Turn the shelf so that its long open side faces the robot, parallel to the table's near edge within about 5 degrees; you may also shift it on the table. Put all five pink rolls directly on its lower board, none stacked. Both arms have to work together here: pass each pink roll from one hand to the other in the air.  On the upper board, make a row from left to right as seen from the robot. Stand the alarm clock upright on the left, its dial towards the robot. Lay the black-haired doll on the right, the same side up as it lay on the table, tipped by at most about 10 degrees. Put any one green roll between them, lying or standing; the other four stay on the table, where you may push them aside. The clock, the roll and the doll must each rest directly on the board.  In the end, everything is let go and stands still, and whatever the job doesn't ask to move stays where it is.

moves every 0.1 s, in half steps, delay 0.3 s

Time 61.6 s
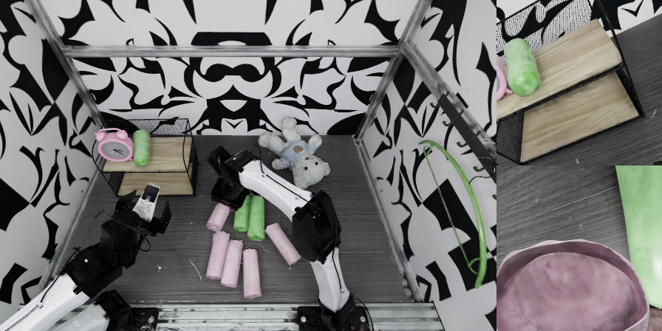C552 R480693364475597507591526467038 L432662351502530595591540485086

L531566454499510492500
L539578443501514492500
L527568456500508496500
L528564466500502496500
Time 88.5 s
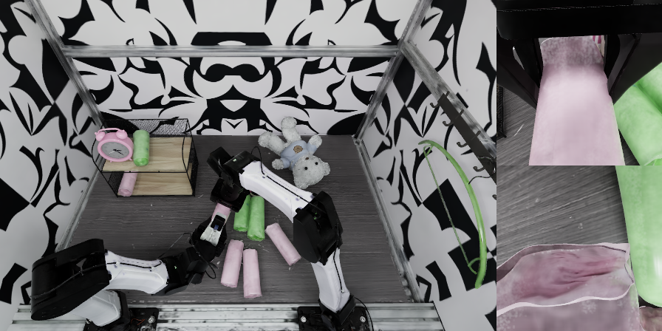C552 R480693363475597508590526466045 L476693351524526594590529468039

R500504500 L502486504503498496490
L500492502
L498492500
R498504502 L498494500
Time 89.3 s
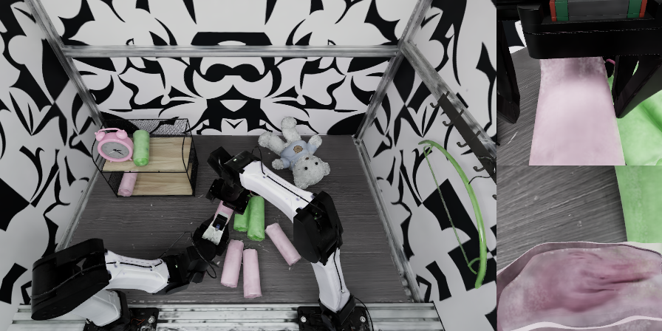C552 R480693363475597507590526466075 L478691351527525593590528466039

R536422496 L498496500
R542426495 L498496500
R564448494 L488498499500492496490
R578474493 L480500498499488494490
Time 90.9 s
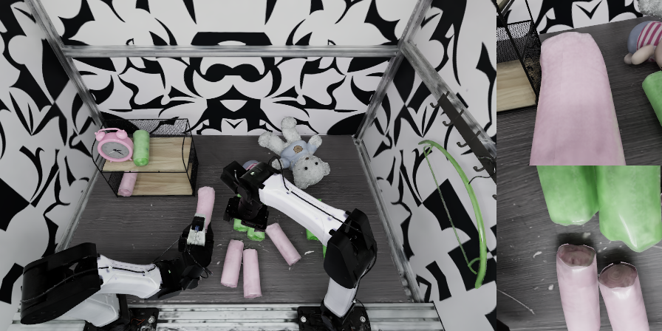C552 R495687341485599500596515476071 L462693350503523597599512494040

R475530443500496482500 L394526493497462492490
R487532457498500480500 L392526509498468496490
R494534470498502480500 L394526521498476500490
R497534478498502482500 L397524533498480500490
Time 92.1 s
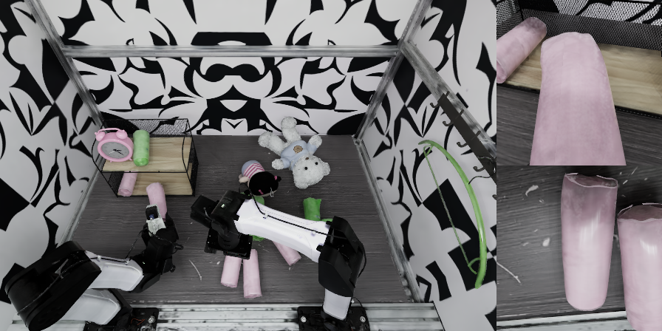C552 R486691322494600498599505484071 L424701360470526592595501531040

R500516504501500492500 L469506528498524504490
R500516504501500492500 L483502526500532502490
R502516504501500490500 L485502522500534502490
R502516504501500490500 L468504520500530500490
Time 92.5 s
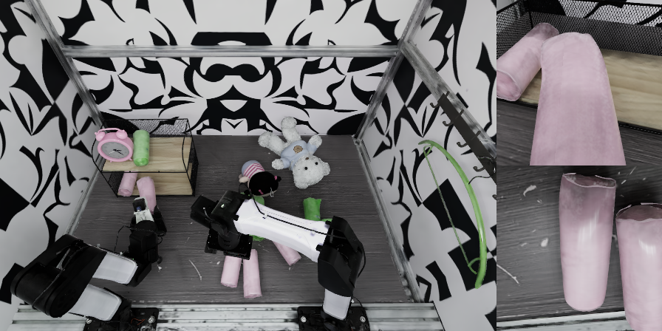C552 R486691322495600498599505484071 L413701367472526592596500529040

R500514502501500492500 L476504515500530502490
R500508502 L495502513500532500490
R498506502 L503500508502530500490
R498506502 L505496505504526500490
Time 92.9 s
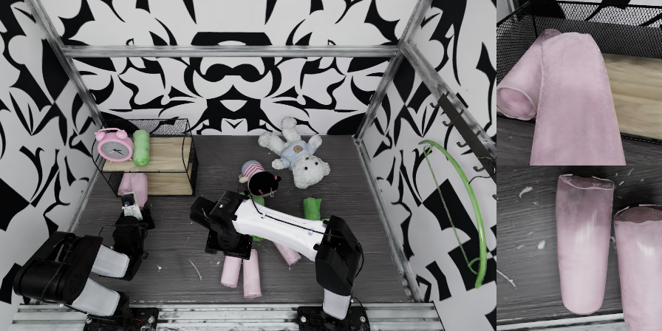C552 R486692323496600498599503484071 L405702371479526594598501522040

R498506502 L504494503504520502490
R498506502 L502492504504518502490
R498506502 L500492502504516502490
R500506500 L496494502504514502490
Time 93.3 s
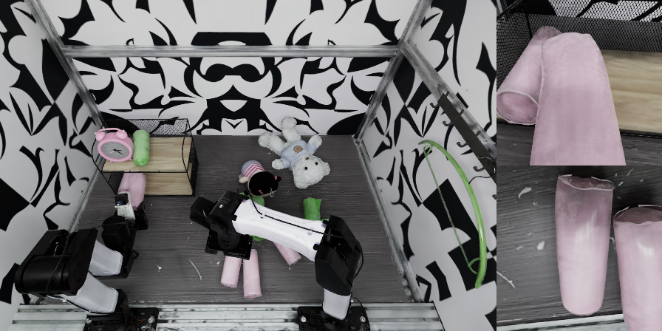C552 R487692323497600498599503483071 L402703372487528595599500513040

R502506500 L496494502504514502490
L502492504504512502490
L509490505504512502490
L511488505504510502490
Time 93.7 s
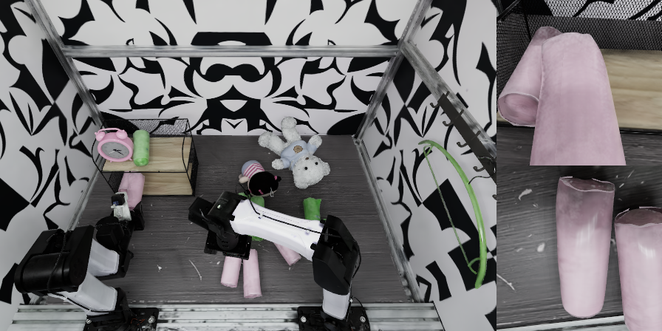C552 R486693323498600498599502484071 L399703372491528596600500510040

L508490503504508500490
L506492501504506500490
L506492501
L506492501
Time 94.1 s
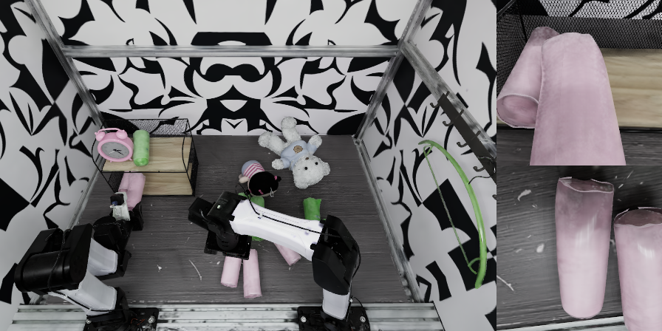C552 R486693323498600499599501484071 L399703372494527596600500507040

L504492502
L504492502
L504492502
L504492502
L504492502
L504492502
L504494502
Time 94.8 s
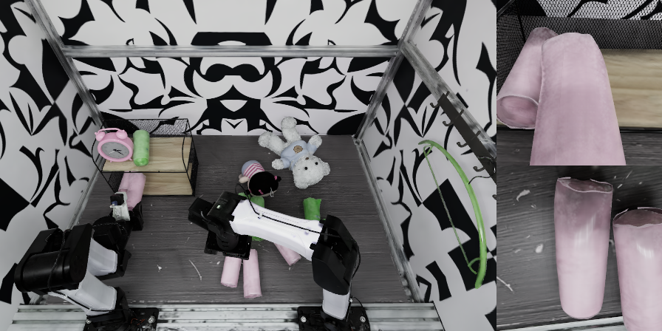C552 R486693323499600499599501484071 L399703372494527596600500506040

L502496502
L500496500
hold
hold
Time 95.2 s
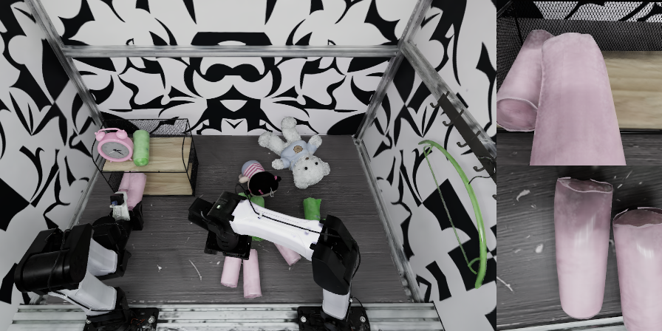C552 R486693323499600499599501484071 L400703372496526596600500505040

hold
R499518510500500500490 L500502516
R499536522500500500490 L498506534
R498560536500500500495 L497512559
R498576549 L497516573
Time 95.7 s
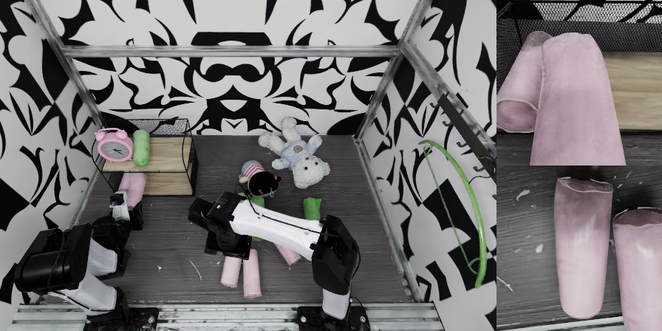C552 R486693323499600499599501484068 L400703372496526596600500504040

R496568553 L496512565
R491562543503500506500 L497514561
R488556534505498507500 L497516557
R489558524505496507500 L496526551
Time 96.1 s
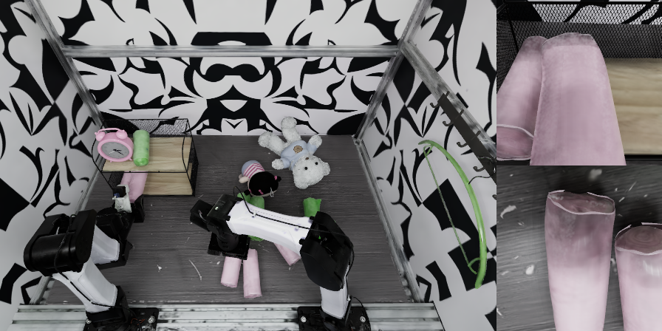C552 R487702326502600497598498482061 L399705382496526596600500504040

R492562519503498508500 L493530543
R492560519503498508500 L492530531
R492558519503498508500 L489530527
R490538519505498507460 L494518519500496500515
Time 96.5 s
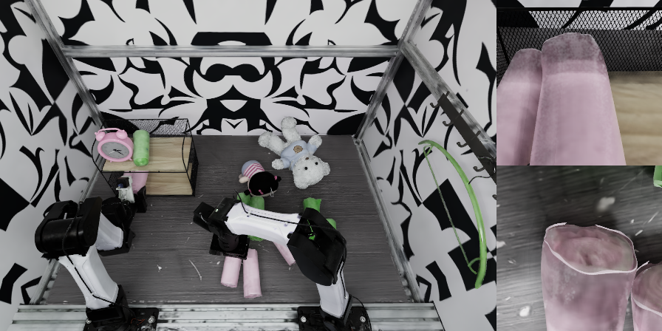C552 R487712328502600497598498482061 L398707392497525597600500503040

R490520517503498508460 L497512508500498500515
R490508517503500508460 L498504502500498500514
R492508515503500506460 L500508498
R492508515503500506460 L500516496494498499500
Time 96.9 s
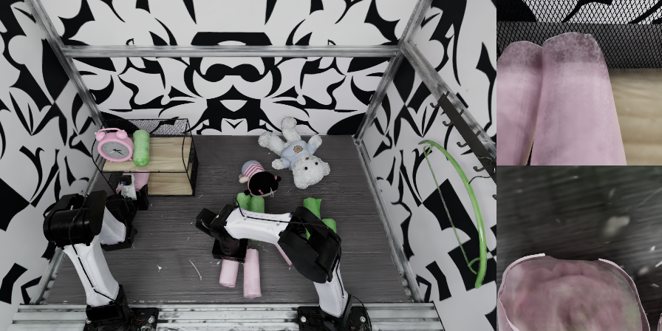C552 R488719329502600497598497483046 L397711396497525597600500503047

R492508515503500506460 L499518494492496499500
R492508515503500506490 L499520494492496499500
R492508515503500506490 L499520494492498499500
R492508515503500506490 L501512474492498499500
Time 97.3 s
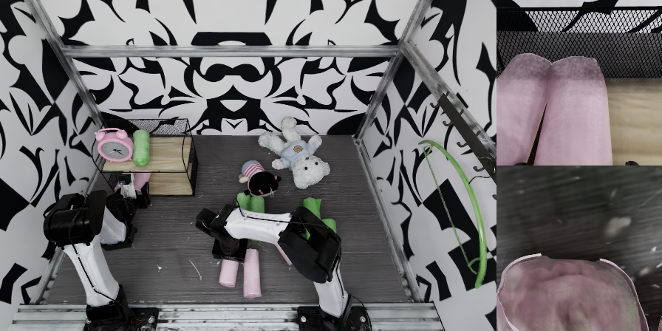C552 R487719329502600497598498483045 L397709397497523597600501503054

R492508515503500506490 L500502454492498499500
R493492513 L501492427492496499500
R495478509 L502478415494496499500
R497466506 L506474413
R497438504 L527482420494500499532
R496410502 L547496426490500499533
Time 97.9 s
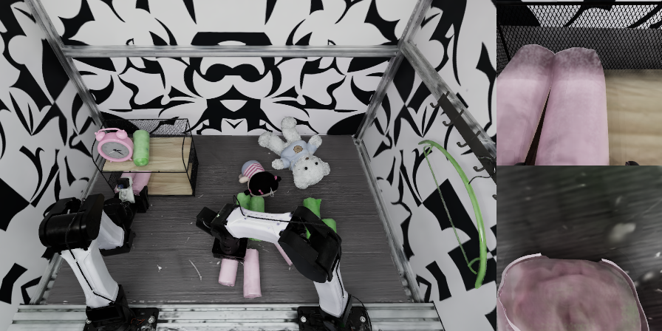C552 R487719329501600497598499483045 L397707390496524597600501504054

R502386498 L564508430488500497517
R509402493 L546522448486498498500
R512400503502502504490 L539526453484492498500
R512400515501504508490 L541528453483488496500
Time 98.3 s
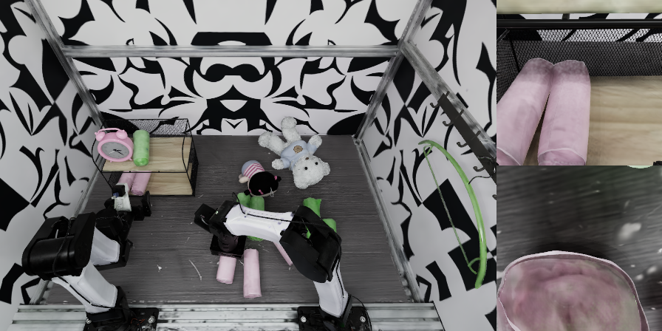C552 R485715331499600498598500483045 L402699379498519598600501502086

R507392527503508510490 L562522442483490496500
R507406521503506510490 L536526451484488498500
R502418532502506516490 L524528451482484500500
R501432542502508518490 L526536447480482500500
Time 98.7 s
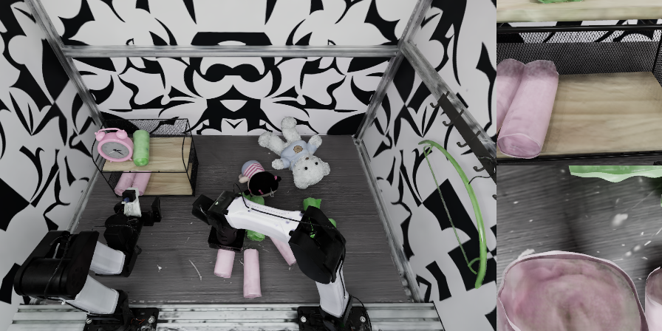C552 R484705334498600499598502481045 L413696374501519598600501499086

R494430563503512526490 L546534434480488500500
R492440547505510522490 L524538447480486502500
R485458546502506520490 L509540444478482505500
R480474551500506518490 L511544438479480507500
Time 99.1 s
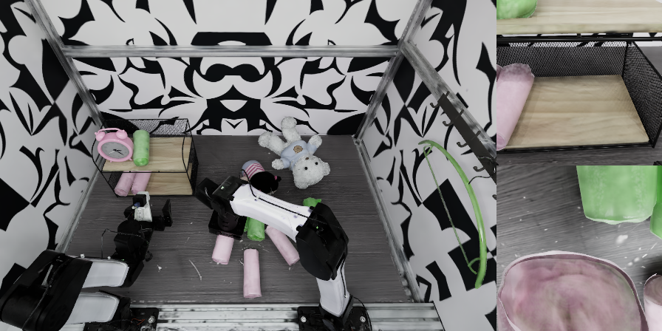C552 R484697342491600502596509475045 L424692368503517598600499497086

R472478568503506522490 L529534426481486506500
R478480555502506520490 L509538442481484508500
R481482541502502516490 L495538442481480512500
R479482529502500514490 L497532438484478514500
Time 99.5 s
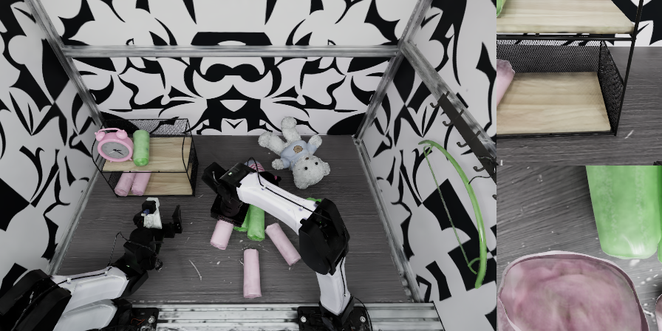C552 R483694351484599505594517469045 L434689360504518598600497496086

R476482533502498514490 L517516425487484512500
R479482523501498512490 L500512448491482511500
R486480516501498510490 L492512449492478513500
R489476505503498510490 L491514443492478517500
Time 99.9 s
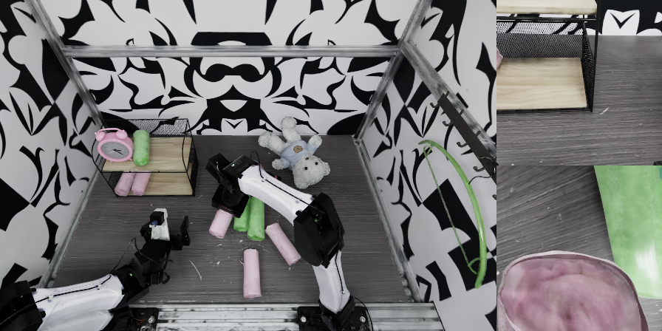C552 R482695359480598506591521465045 L442690351505522598600496495086

R488472499503496508490 L513504428494486517500
R490472499503496508490 L494506448496484517500
R492474497501496508490 L491512459501490524500
R492474497501496508490 L499514460504496530500
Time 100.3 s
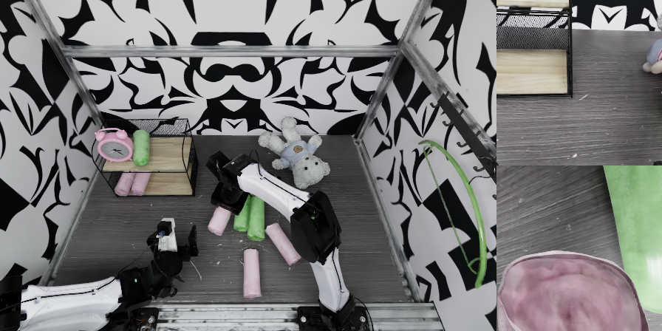C552 R481696362478597507591523465045 L449688342506524597600495495086

R492474497501498508490 L519508457506506532500
R492474497501498508490 L531502470508514533500
R492474497501498506490 L523502487512516533500
R492474497501498506490 L516504496512516533500
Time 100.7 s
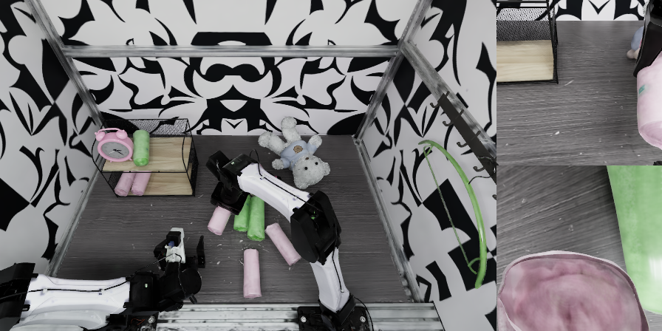C552 R481696362478597507591523465045 L456688334507527596600499493086

R491474495501498506490 L518512496510518533500
R491474495501498506490 L518518496508518533500
R492474497501498506490 L518520496506518532500
R492474497501498506490 L514520496504516530500
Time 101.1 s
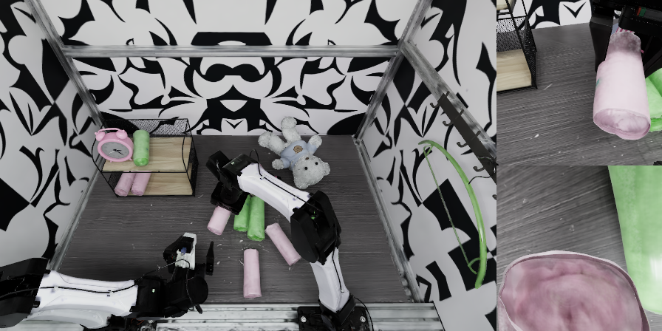C552 R481696362478597507591523465045 L463687331514524596598507484086

R494474497501498506490 L510520497503514526500
R492474497501498506490 L500522496503510524500
R491474495501498506490 L498526496501508524500
R492474497501498506490 L498528498501508524500
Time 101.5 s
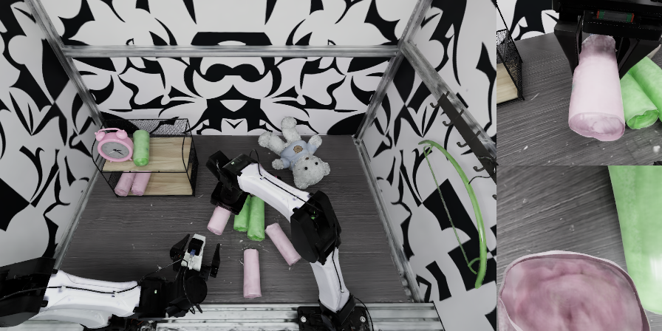C552 R481696362478597507591523465045 L468687331521522595596515475086

R494474497501498506490 L500528498501510524500
R494474497501498506490 L496526498501508522500
R491474495501498506490 L490526497500504520500
R491474495501498506490 L486526498500500518500
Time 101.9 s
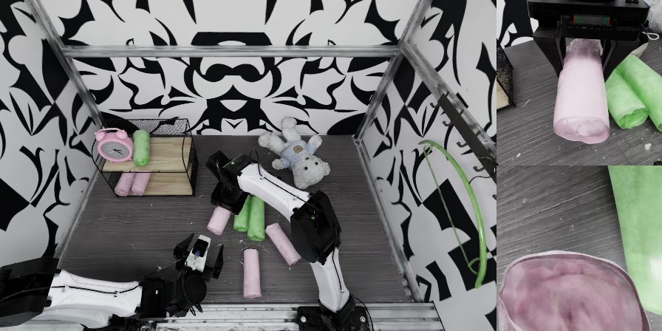C552 R481696362478597507591523465045 L471687331526522594594519470086

R492474497501498506490 L484528498500500516500
R492474497501498506490 L482528498500498516500
R492474497501498506490 L482526498500498516500
R492474497501498506490 L480528498500498516500
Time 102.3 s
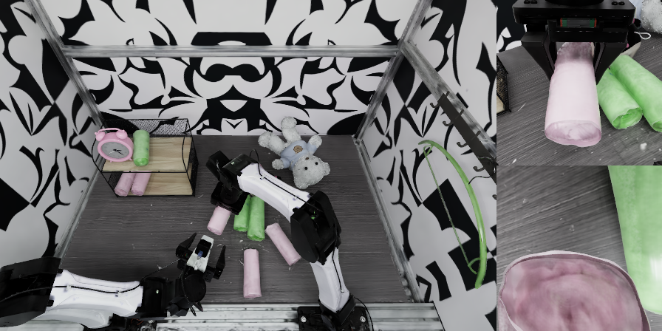C552 R481696362478597507591523465045 L472686331528522593592521467086

R494474497501498506490 L480528498500498516500
R493476495501498506490 L480528498500498516500
R497482494 L480528498498498516500
R499484492 L480528498498498516500
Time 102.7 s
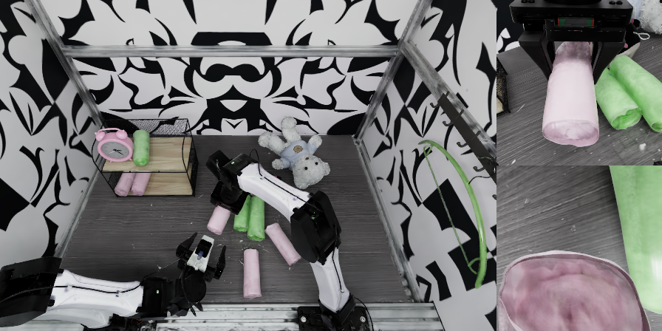C552 R480696363477597508591524465045 L472686331528522593592521467086

R499484494 L480530498498498516500
R499484494 L480528498498498518500
R499484494 L480528498498498518500
R499484494 L480528498498498516500
R499484494 L480528498500498516500
R499484494 L480528498500498516500
R500486496 L480528498500498516500
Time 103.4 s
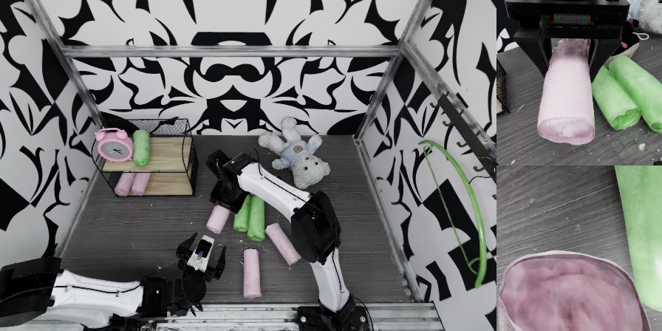C552 R480695363476597508591525466045 L472686331529522593592521467086

R500484498 L480528498498498516500
R500486498 L478528499498498516500
R500486500 L480526498500498516500
R500486500 L482522500500498514500
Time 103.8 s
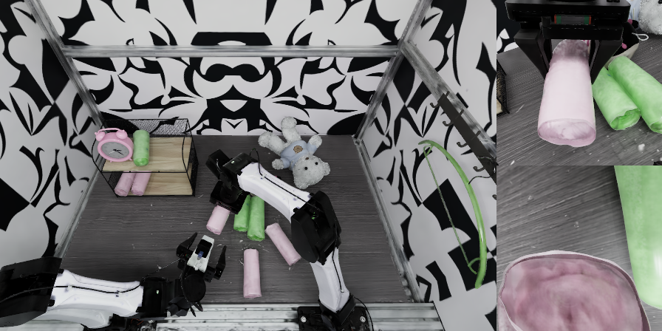C552 R480695362476597507591524466044 L472686331529522593592521467086

R500486500 L484520500499498512500
R498486500 L486518500499496512500
R498486500 L486518500499496510500
R500484500 L486518500499496510500
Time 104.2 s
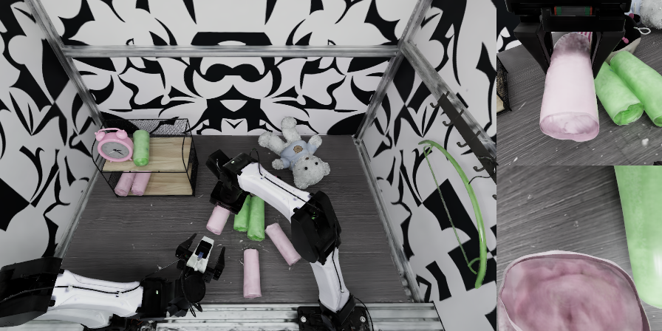C552 R480695362476597506591524466044 L472688331529522593592523467086

R500484500 L486516500499498510500
R500486500 L486514500499498510500
R498486500 L486514500499496510500
R500486500 L490516515499496510500
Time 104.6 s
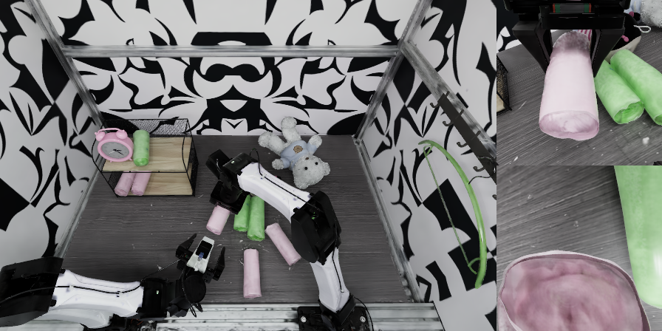C552 R480695362476597506591524466044 L472688331528523593591523467086

R500484500 L495518529499498510500
R500486500 L504520552499498508500
R498486500 L518520564499502506500
R498486500 L527516571500504504500
R500486500 L537508572502506502500
R500486502 L542494561502508498500
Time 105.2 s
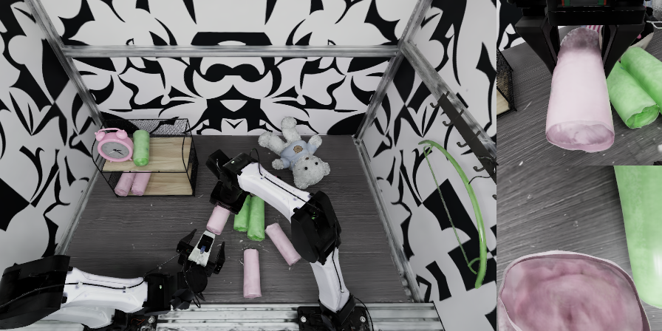C552 R480695362476597506591524466044 L471691337524524594592526470086

R500484502 L540488552503508496500
R500486500 L529488527502508496460
R498486500 L520496512502506498460
R498486500 L510500501500504500460
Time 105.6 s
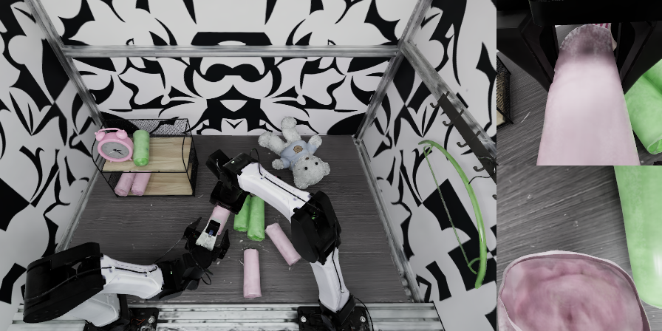C552 R480695362476597506591524466044 L473694349523525594591528470086

R502486500 L506500501500502500460
R502486498 L504500502500502500460
R502486498 L504498502500502500460
R502486498 L502498502500500500460
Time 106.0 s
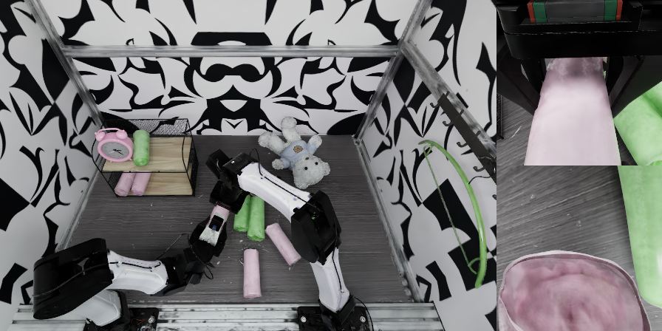C552 R479695362476597506590525466044 L476693351526524594591527468045

R502486500
R502488498
R502488498
R502488498
R502488500500500502533
R502488498500500502533
R502488498502500502528
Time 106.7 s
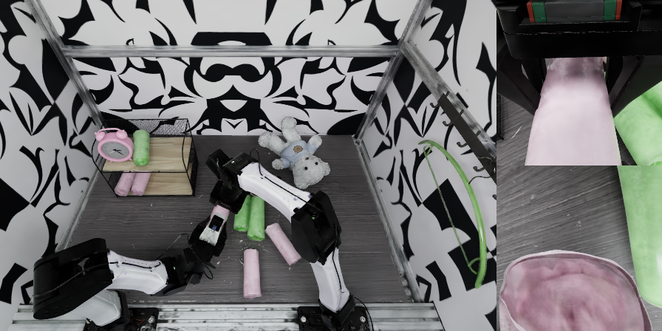C552 R480695362476597507590525466044 L476693351526524594591527468044

R502490498
R502494500
hold
hold
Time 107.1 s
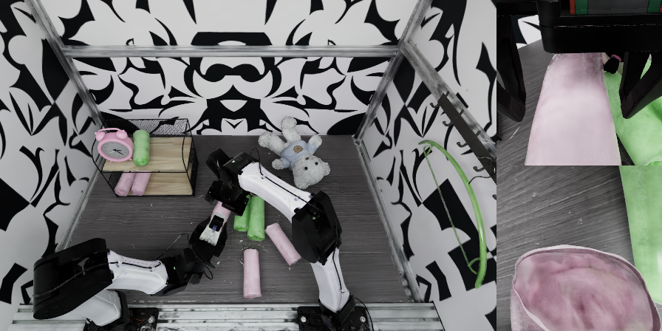C552 R479694362475597506590526466075 L476693351527524593591527467044

hold
R508480497
R514458496
R531438492
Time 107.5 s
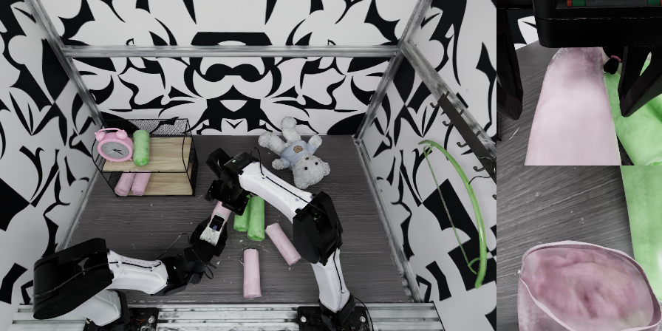C552 R479693362474596507590526466075 L477693351527524593591527467044

R549424492
R559430491
R575458489498500496500 L492500499500496498490
R583488486496498497500 L484502498500492498490
